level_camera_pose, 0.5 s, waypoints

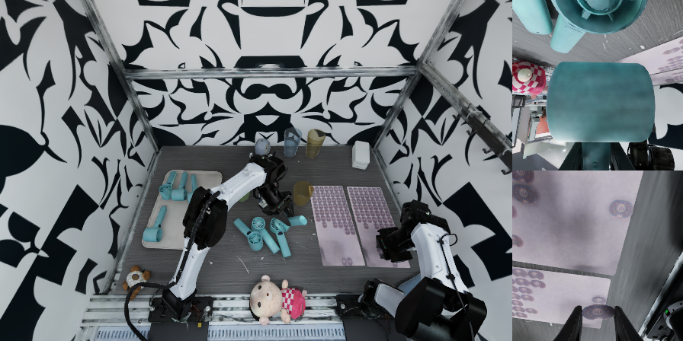R 433 793 276, -3 100 7, 14 7 -99, 27. L 118 735 364, 57 64 -51, 67 -1 74, 22. Camera 887, 0 78 62, 100 0 0
R608698319497600507514507401027 L530684341557564449567499574022

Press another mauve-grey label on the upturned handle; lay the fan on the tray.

R600691320492599511519513403021 L531681341559563449568497574010
